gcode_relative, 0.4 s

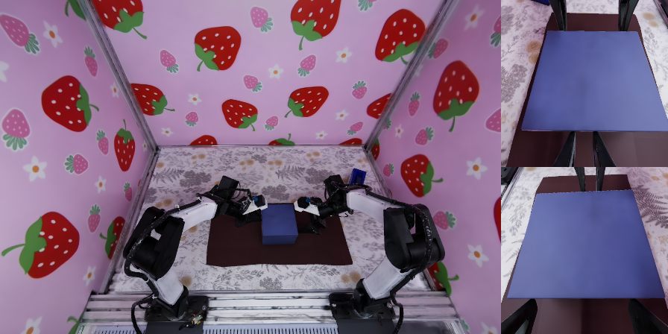R 274 -127 86, -4 78 -63, 100 1 -4, 88. L 284 29 93, 2 -78 -62, -100 -2 0, 16. Camera -117 60 882, 64 0 -77, -1 -100 0

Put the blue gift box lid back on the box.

T1 G91 G1 X-0.8 Y0.6 Z-0.2 A-0.1 B-0.1 C0.0 S87.5
T2 G91 G1 X0.2 Y0.3 Z0.0 A0.0 B0.1 C0.0 S16.1
